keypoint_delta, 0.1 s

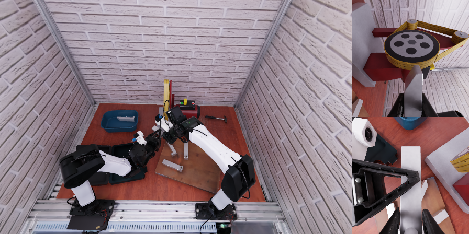R -24 676 442, -41 84 35, 60 -3 80, 29. L -66 692 472, 41 -5 91, -3 -100 -4, 19. Camera 887, 3 76 65, 100 -3 0

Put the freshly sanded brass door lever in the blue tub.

R500500500485500482513499519 L500500500501521502499483500
